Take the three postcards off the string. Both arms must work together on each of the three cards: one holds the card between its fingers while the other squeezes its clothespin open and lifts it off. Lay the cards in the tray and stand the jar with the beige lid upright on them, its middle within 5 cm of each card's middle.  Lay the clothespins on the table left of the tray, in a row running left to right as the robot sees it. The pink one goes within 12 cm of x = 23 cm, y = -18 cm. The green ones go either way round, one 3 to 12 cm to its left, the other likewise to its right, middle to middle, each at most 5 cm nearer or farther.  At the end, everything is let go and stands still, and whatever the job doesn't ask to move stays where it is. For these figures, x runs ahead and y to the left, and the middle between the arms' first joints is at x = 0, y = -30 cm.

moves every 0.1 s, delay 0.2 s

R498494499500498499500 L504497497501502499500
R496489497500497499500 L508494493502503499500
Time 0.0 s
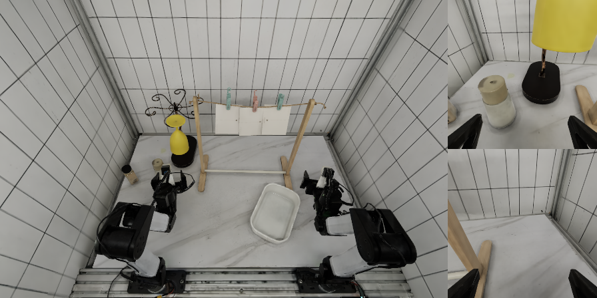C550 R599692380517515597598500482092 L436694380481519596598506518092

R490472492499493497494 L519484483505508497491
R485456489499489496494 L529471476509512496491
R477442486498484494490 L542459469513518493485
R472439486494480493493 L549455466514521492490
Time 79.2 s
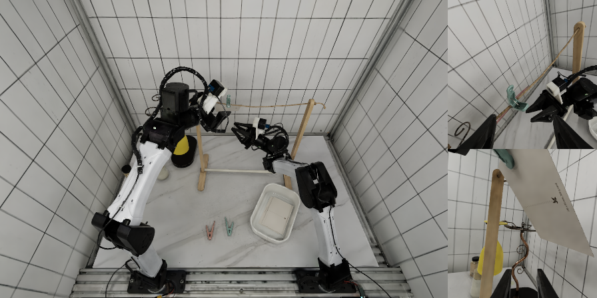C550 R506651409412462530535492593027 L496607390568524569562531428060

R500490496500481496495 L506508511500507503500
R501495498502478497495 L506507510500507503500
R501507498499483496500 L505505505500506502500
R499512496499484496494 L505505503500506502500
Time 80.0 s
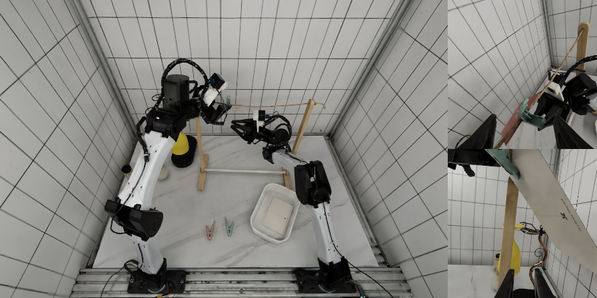C550 R504647408406466503507490599020 L497607398572523565557533425060

R502504497502487497500 L505507507500505503500
R502506498499491497500 L504507504500505502500
R501507498497494497500 L503508501499504502500
R500507499496497497500 L502508498499503502500
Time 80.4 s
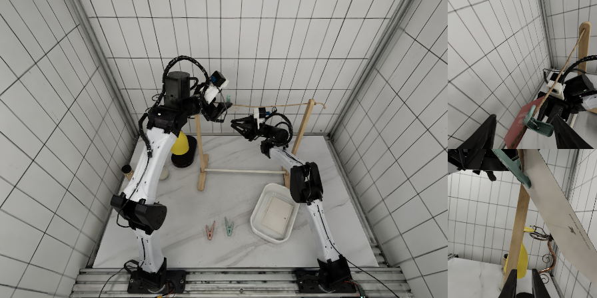C550 R505645407406467491497484599015 L498607401573523564555534424060

R500504500498498498500 L503507498499503502500
R500503501 L503507498499503502500
R500504501 L503506498499502501500
R500505502 L502506500
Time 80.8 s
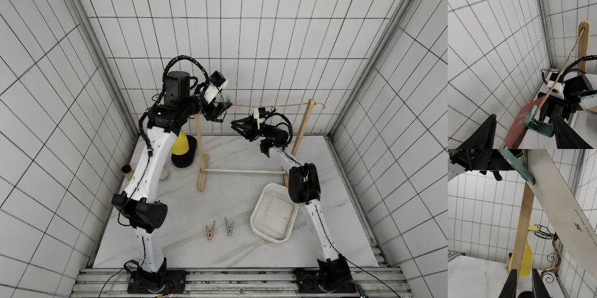C550 R505646406406468488492485599015 L498607401574524563554534423060

R501505502 L502505500
R501504503 L502505500
R500504502 L501504501
R500503502 L501503501
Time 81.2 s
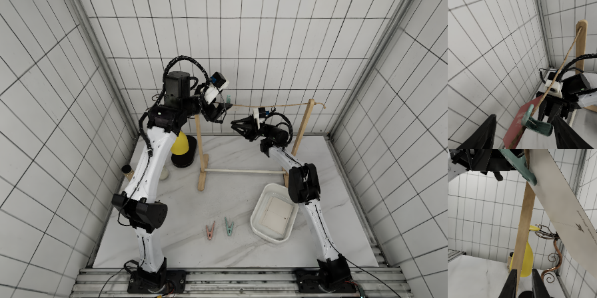C550 R505646406406469488492485599015 L498608400575524562553534422060

hold
hold
L499497500
L499495500
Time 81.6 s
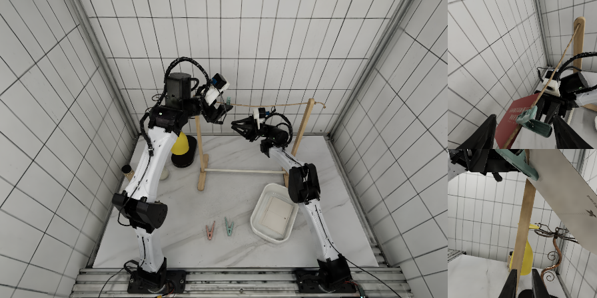C550 R505647407406469488492486599015 L499610401575526561552533421060

L499495500
L499495500
L499495499
L500496499
L500496499
L499496499
L499497499
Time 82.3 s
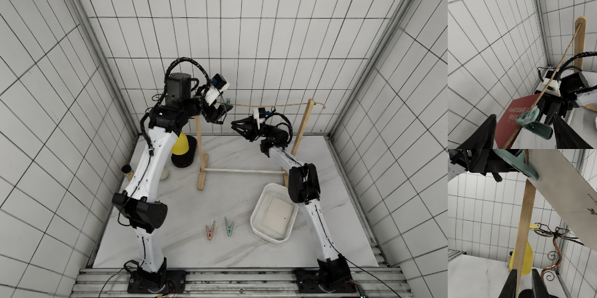C550 R505647407406469488492487599015 L499610401575525561552533422060

L500497499
R501499499502502501500 L497496493
R502499500503504502500 L494496488500498500500
R506498500507509503508 L492495483500497500500
R511487498514514506508 L491493480501496500500
R517471495522520509512 L493492485
R522457493529525511508 L497495491
R524454494533527512512 L500499497
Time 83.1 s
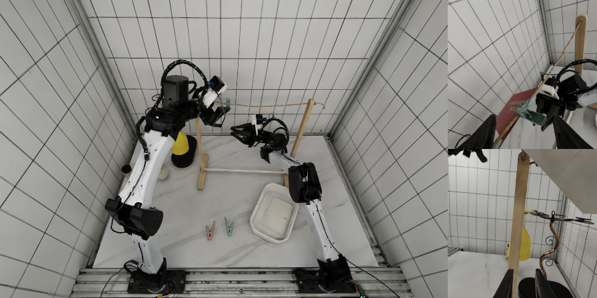C550 R505658409404471497500490600025 L495609396572525565556535425060

R524456496535529512509 L502504499
R522460502534529512516 L502505498497501500500
R521463506532529511512 L502503498
R521460510532530511519 L503504498
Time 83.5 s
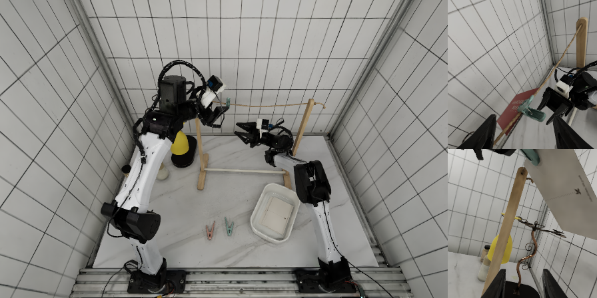C550 R510654410408463512525469592043 L495607396571524566556536426060

R521457513531530511514 L502504498
R520456515530529511520 L502503498
R518456516528527510513 L502503498
R511460515523522509508 L502502499
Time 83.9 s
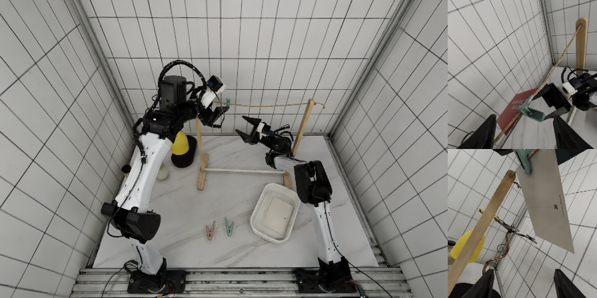C550 R514649416416452525549452573067 L495608396571525566556536425060

R504473515515517506500
R496484515508511504500
R491486514504507503500
R486485511502504502500
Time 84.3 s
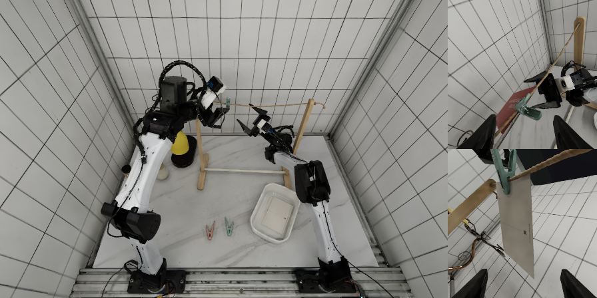C550 R516639421424442528563443553075 L495609395572526565556534424060

R482485507
R481489504 L500501502
R482492503 L500502502
R483496502 L500502502
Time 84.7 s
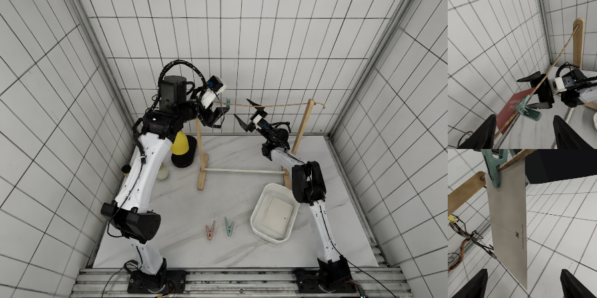C550 R512636424425441529565443551075 L496608395572525565556534424060

R483498501 L500502501
R483497500
R483495498
R483494498502501502500
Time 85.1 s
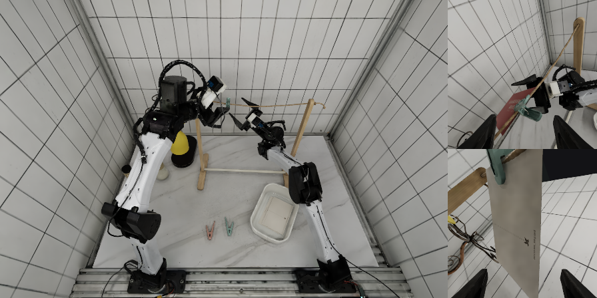C550 R507636424424442530564443551075 L496608395572525565556534424060

R484493498502501502500
R489494498502502502500
R494495498
R498494498
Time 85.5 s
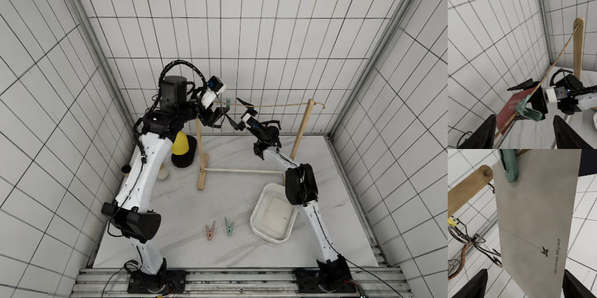C550 R502636424424442530564443552075 L496608395572525565556534424060

R499494498
R499494497
R499494497
R499494497
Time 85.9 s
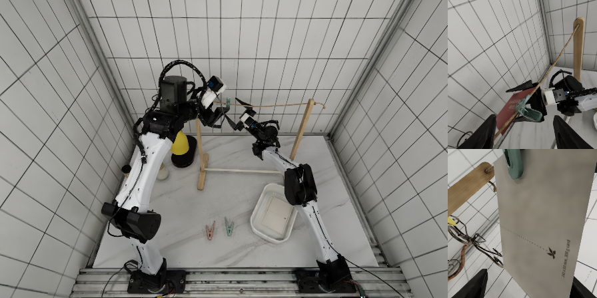C550 R502636425425442531565443551075 L496608395572525565556534424060

R499495496
R499495496
R500495497 L500498500
R501496498
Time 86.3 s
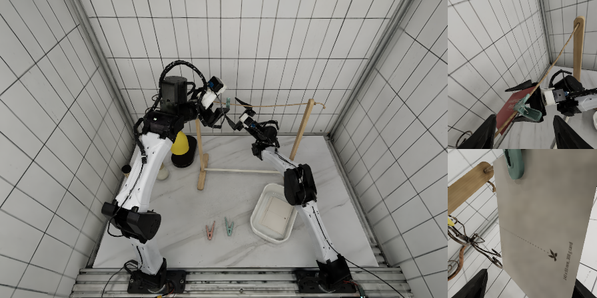C550 R501636424425441531566444550075 L496609395572526564556534424060

R502496498 L500498500
R501496498
R501496498
R501497499
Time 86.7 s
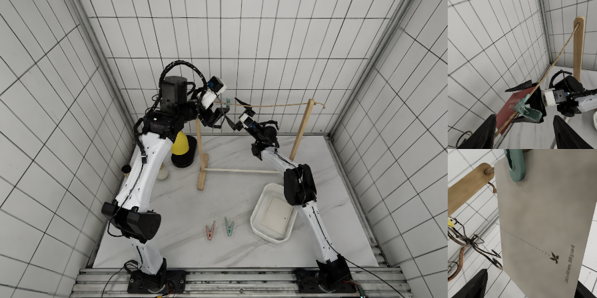C550 R501636424426441531566444550075 L496609396572526564556534424060

R501497499
R501497499
R501498499
R501498500
R501498500
R501498500
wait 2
R501499500500498500494
R502499501501497500494
R504501502500495500488
R504512506498494500488
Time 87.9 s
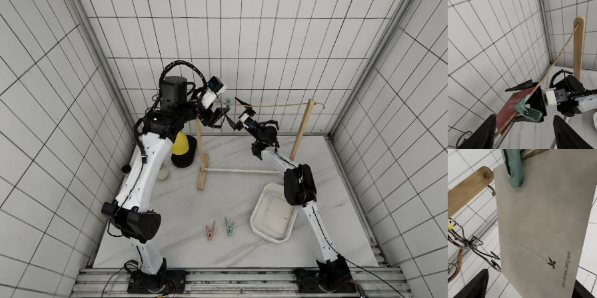C550 R501632423427438528567443548069 L496609396572526564556534424060

R504527510493492497488
R503535511489490496488
R501537507486487494488
R499535501485484493488
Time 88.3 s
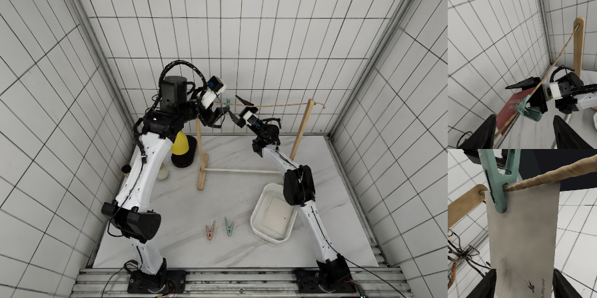C550 R503631423426437524565443551051 L496608395572525565556534424060

R497538498483482492488
R498535495482480491488
R499529490481480490488
R500522486481479490490
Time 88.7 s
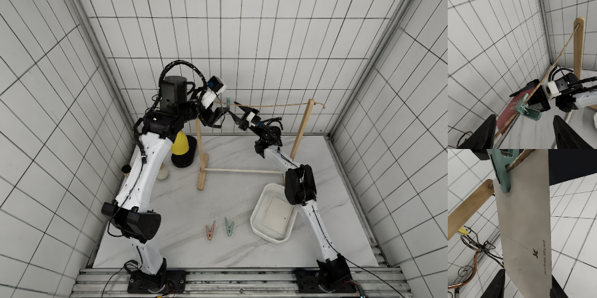C550 R504638422420444520553448567033 L496608395572525565556534424060

R501514482481479489492
R502502478482479490500
R503495475483478491500
R503495474483478491500
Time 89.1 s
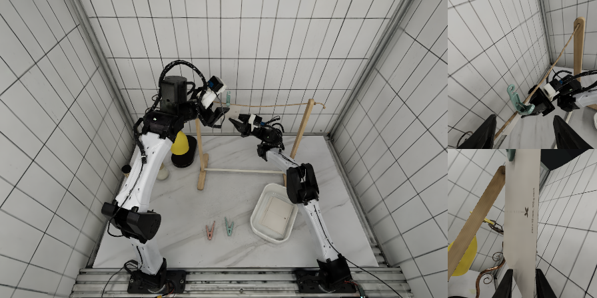C550 R504648420411456515534459584022 L496608395572525565556534424060

R502499476482478491495 L501501504
R502503478482479491495 L502501508499500499500
R502502484486484493500 L502502508
R503499486489487495500 L503506510497500499496
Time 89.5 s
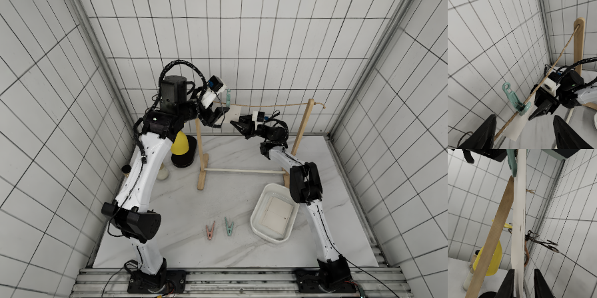C550 R504647414407463504517469594018 L496607396572525565556535425060

R503498488491489496500 L503509510496500499500
R502501490491489496500 L503507510496500499500
R502505493491491496500 L503509509496500499500
R502510496491492496500 L502509509495500499500
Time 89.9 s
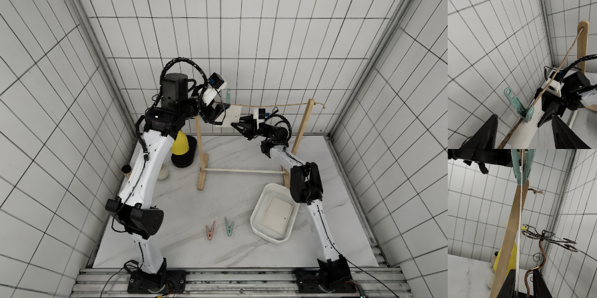C550 R505644409406467495502478598017 L497607399572523565556535425057

R501519500489493496500 L502510509495501499500
R500520503490494496500 L502509507495501499500
R500520505492496497500 L501510504495501500500
R500519506493498497500 L500510501494501500500
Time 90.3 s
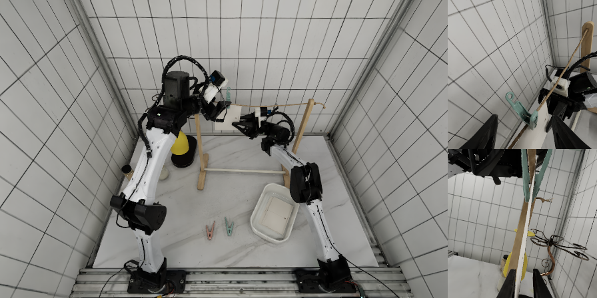C550 R505642406406467489495481598017 L497606401572522565557535425057

R500518506494499497500 L499509500495501500500
R500517506494499497500 L499510500495501500500
R500517506495500497500 L500511500495501500500
R500516506495500498500 L501511500495501500500
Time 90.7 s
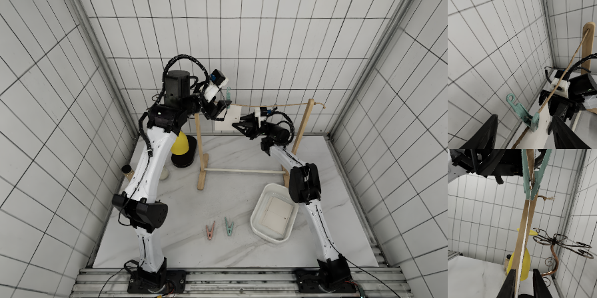C550 R505643406406468488494482598017 L498606402572523565557535425057

R499512505496500499500 L501509501496500500500
R499505502 L500508502
L500507502
R500496499 L500505502
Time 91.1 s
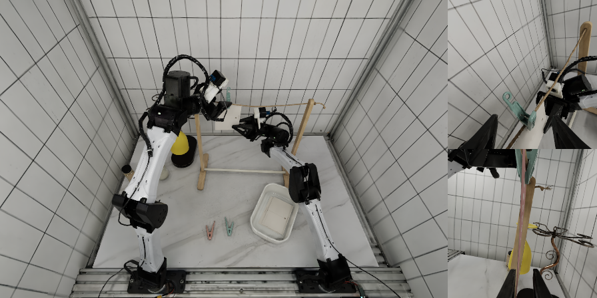C550 R505648408405469489493487599017 L498608401573524564556532424057

R500496499 L500502501
R500496499
R500496499 L499498500
R500496499 L499498500
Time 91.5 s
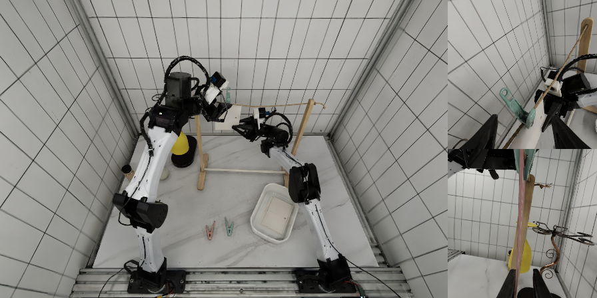C550 R505648408405469489493487599017 L498610401573526563556530423057

R500497499 L500498500
R500497499 L500497500
R500496500 L499496500
R500496499 L499497500
R500496499 L499497500
R500496500 L500497500
R501496500 L504498503503503500500
R501496500 L508499505503505500500
R500496500501500500495 L512501507504507501500
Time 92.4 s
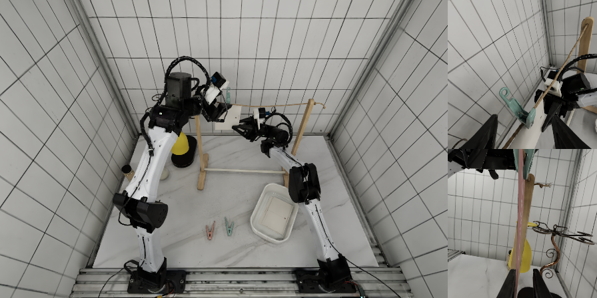C550 R505648408405469489493488599017 L498610402573526563556530423057

R500496500501500500495 L513502508504508501500
R500496500 L511502504504508502500
R500497499 L509501501503507502495
L509501499502506502495
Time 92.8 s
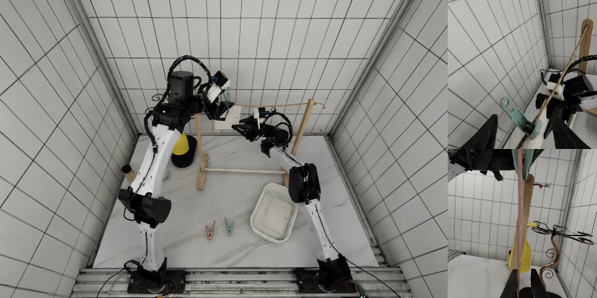C550 R505647408405469489493487599013 L501610405576524560552532421057

R500500500501500500495 L508503498501505501500
R500500500501500500495 L506506499500504501500
R500501500501500500495 L504508499499503502500
R500503500500500500495 L504505499
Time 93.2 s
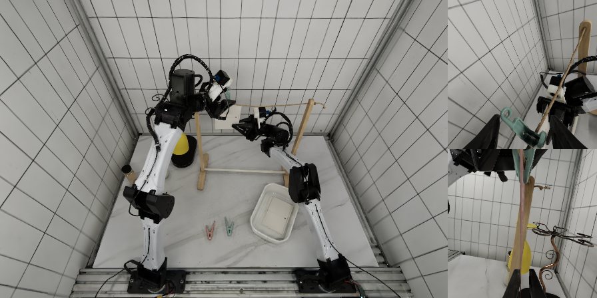C550 R505646408406469489493487599005 L502610406578523559550534420052

R499505501 L503505499
R498506501 L503504498
R498506501 L503504497
R499506501 L503503498
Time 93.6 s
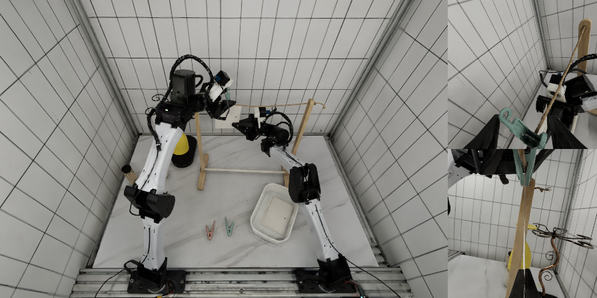C550 R505646408406469489493486599001 L502610406578523558550534420052

R499506502500500500505 L502502498
R499506502 L502501499
R499506502 L502501499
R499506502
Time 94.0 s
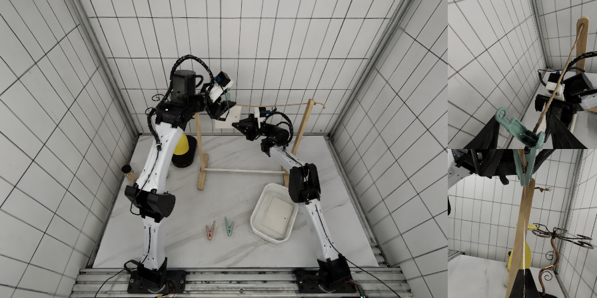C550 R505646408406469489493486599001 L503611406578524557548535419052

R500506501
R500506501
R500506501
R499505501
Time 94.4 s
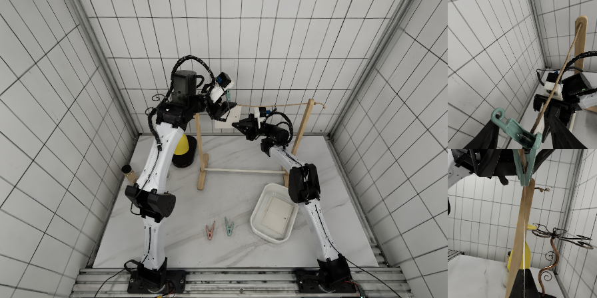C550 R505646408406469489493486599001 L503611406579525557548534419052

R499505501
R499505501
R499505501
R499505501
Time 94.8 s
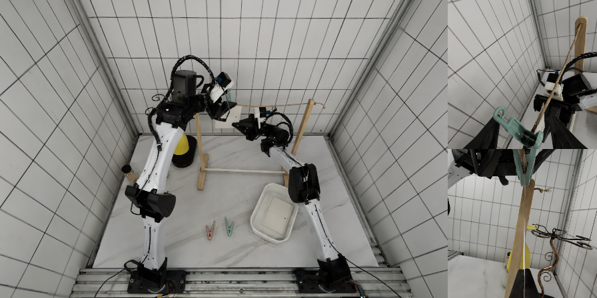C550 R506646408406468489494485599001 L503611406579525557548534419052

R499505501
R499505501
R499505501
R499505501 L499499500500500499494
R499505501 L499499500500500499494
R499505501 L499500500500500499488
R499505501 L499500500500500500491
R499504500 L499498499500500500495
R499504500 L499496497
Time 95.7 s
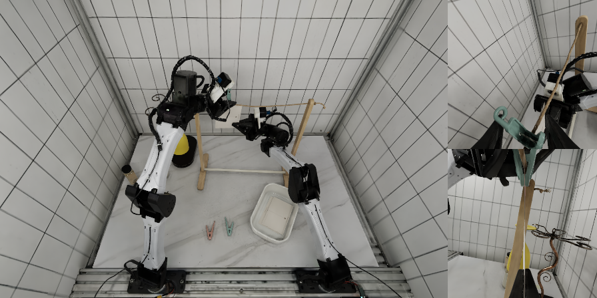C550 R506646408406468489494485599001 L503612406579524557548535419038

R499504501 L499497497
R500504501 L499497498
R500503501 L499498498500500500494
R499503501 L500498498500500500494
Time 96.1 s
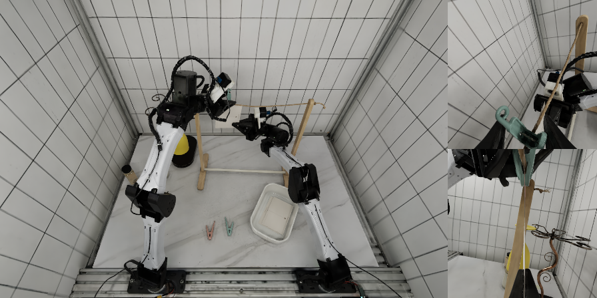C550 R506646408406468489494485599001 L503612406579525557548534419038

R499503500 L500498498500500500495
R499503501
R500503501
R500502501
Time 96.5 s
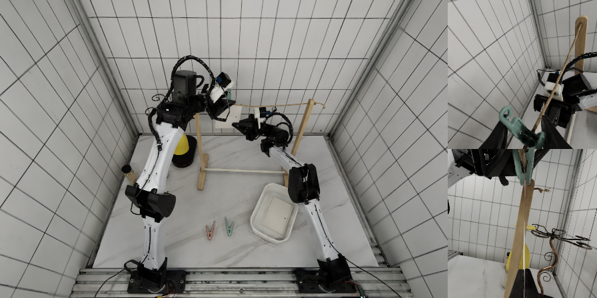C550 R506646408406468489494485599001 L503612406579525557547534419033

R500502501 L500499500501500499494
R499502500 L500498500501500499494
hold
R502487498502501503500
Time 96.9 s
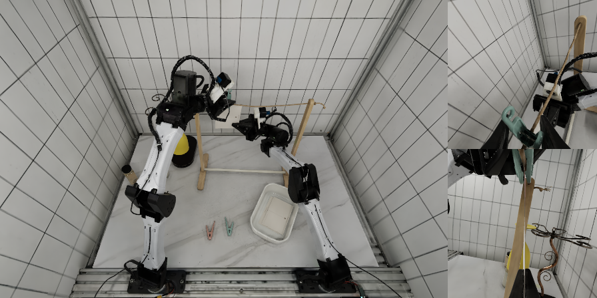C550 R505651409405471489492489599001 L503612405579524556547534419028

R505472494506502505500
R505470493507502506500
R504470493507502506500 L499500500500499500494
R504472494507502505500 L499500500500499500494
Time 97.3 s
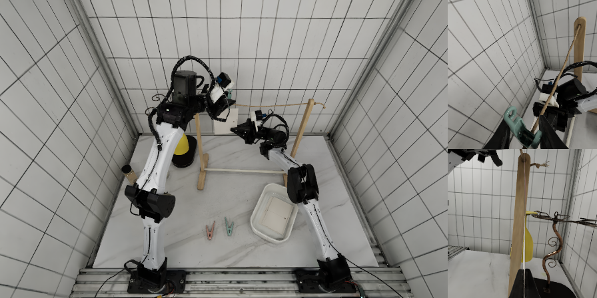C550 R504655410404473489491494599001 L504611406579524556547534419028

R504473494506502504500 L499500500500499500495
R503477494505501503500
R502484496504501502500
R501497499
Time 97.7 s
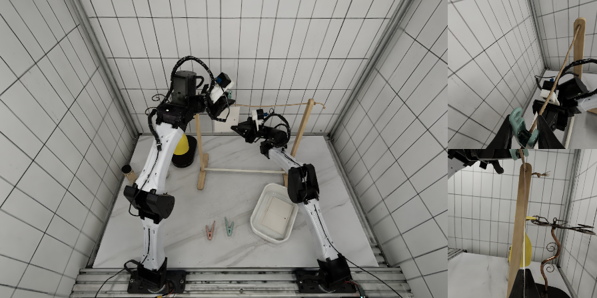C550 R505649409405470490493489599001 L503611405579524556547534419024

R499506502 L499500501500500501494
R499507502 L500500501500500501494
R499507502 L500500501500500501495
R499507502 L501504503
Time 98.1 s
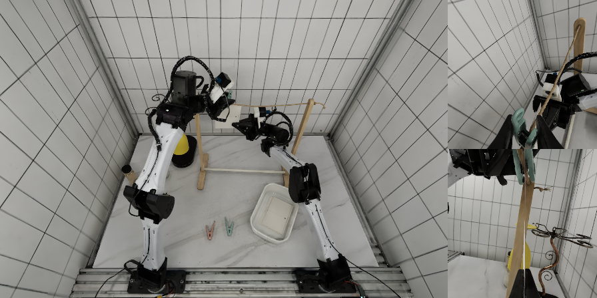C550 R505646408406469490493487599001 L503611405579523557548534419022

R499507502 L502511504
R499507502 L502512504
R499507501 L502510504498501501504
R499506501 L501507503
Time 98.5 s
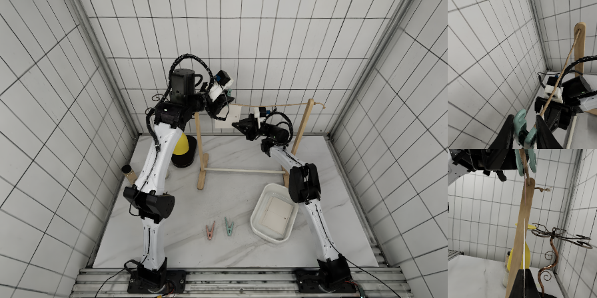C550 R505646408406469490494486599001 L503609405579523557548535420022

R499506501 L501505502
R499505501 L502503501
R499505500 L501501500
R499505500
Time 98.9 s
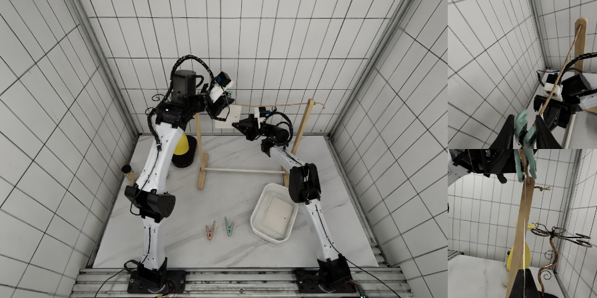C550 R506647408405469490494487599001 L503611405579524557548534419021

R499504500
R499503500
R499502500
hold
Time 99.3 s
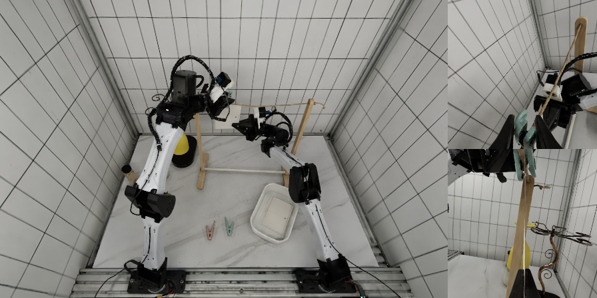C550 R505647408405469490494487599001 L503611406579524557548534419021

hold
hold
hold
R500502500 L499498499501499498500
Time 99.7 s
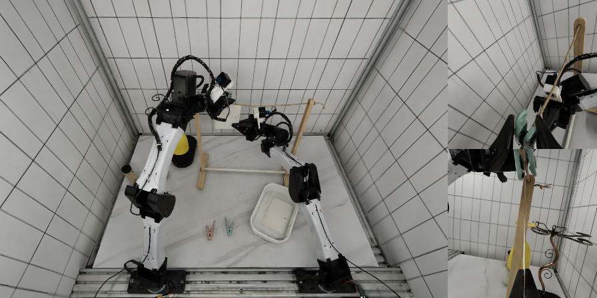C550 R505647408405469490494487599001 L503611405579524556547534419021

L499496498502499497500
R500503500 L498493497502499496500
R500505501 L497490496502498495500
R500507502 L497484494502498494500
R500510502 L497479491502498494500
